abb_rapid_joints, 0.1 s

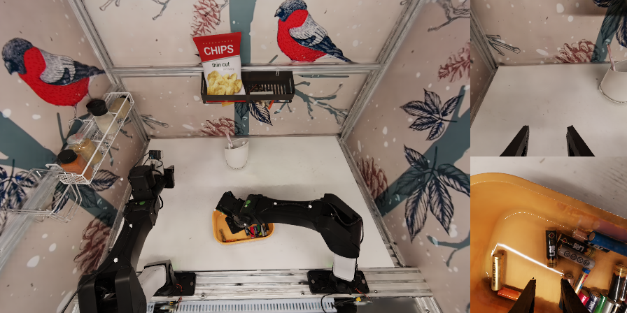R joints 65 110 76 -42 10 34, 205 49 52, 24 14 -96, 47 -88 -1, 24. L joints 9 63 37 3 12 4, 366 323 213, 92 -6 -39, -6 -100 1, 37. Camera -109 55 858, 63 0 -77, -1 -100 -1
T_ROB_R: MoveAbsJ [64.5,110.1,76.0,-42.2,9.5,34.1], vmax, fine, tool0;
T_ROB_R: g_MoveTo 24.3;
T_ROB_L: MoveAbsJ [8.7,62.8,36.7,3.2,11.7,3.5], vmax, fine, tool0;
T_ROB_L: g_MoveTo 36.6;

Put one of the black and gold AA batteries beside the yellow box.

T_ROB_R: MoveAbsJ [64.5,112.0,75.2,-39.3,10.8,35.4], vmax, fine, tool0;
T_ROB_R: g_MoveTo 23.8;
T_ROB_L: g_MoveTo 37.0;
